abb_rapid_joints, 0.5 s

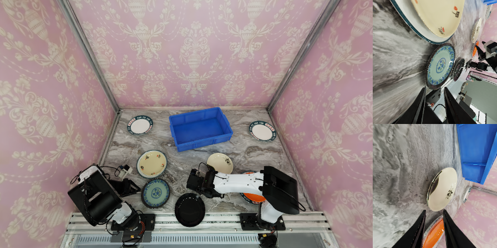R joints 70 98 56 -52 44 7, 201 -97 63, 62 -29 -73, 66 -31 69, 33. L joints 47 84 39 -78 33 52, 128 304 63, 7 -70 -71, 5 -71 70, 34. Camera -115 51 893, 63 0 -78, 0 -100 0
T_ROB_R: MoveAbsJ [69.5,97.9,56.4,-52.4,43.9,6.7], vmax, fine, tool0;
T_ROB_R: g_MoveTo 33.4;
T_ROB_L: MoveAbsJ [46.8,83.7,38.5,-77.7,32.7,51.5], vmax, fine, tool0;
T_ROB_L: g_MoveTo 34.3;

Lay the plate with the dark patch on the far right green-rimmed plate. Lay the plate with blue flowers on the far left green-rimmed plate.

T_ROB_R: MoveAbsJ [64.8,103.1,49.6,-37.6,43.9,0.2], vmax, fine, tool0;
T_ROB_R: g_MoveTo 23.8;
T_ROB_L: MoveAbsJ [39.8,88.1,30.2,-60.7,34.4,43.3], vmax, fine, tool0;
T_ROB_L: g_MoveTo 23.4;
